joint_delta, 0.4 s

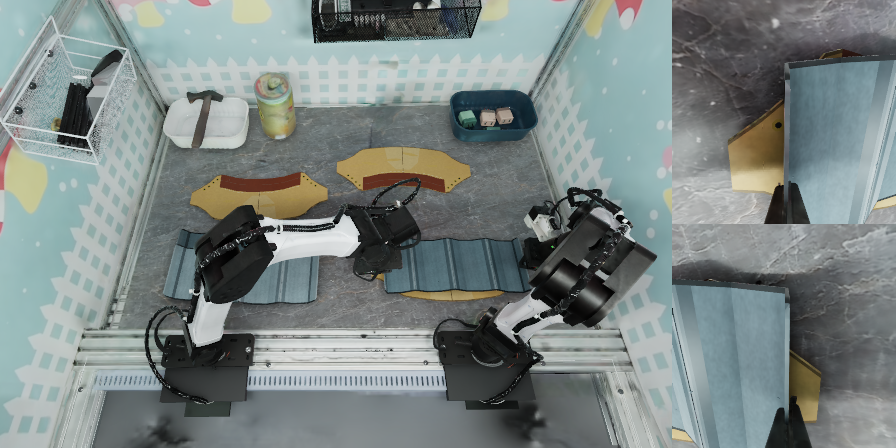R joints -45 87 47 -52 -16 -45, 189 -430 39, 15 22 -96, 0 -98 -22, 1. L joints -66 115 81 -39 -2 -65, 187 -95 43, 15 -26 -96, 0 -97 26, 1. Camera -169 4 902, 48 1 -88, -1 -100 -2

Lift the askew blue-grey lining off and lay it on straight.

R496506496496497498499 L505510495504505514499
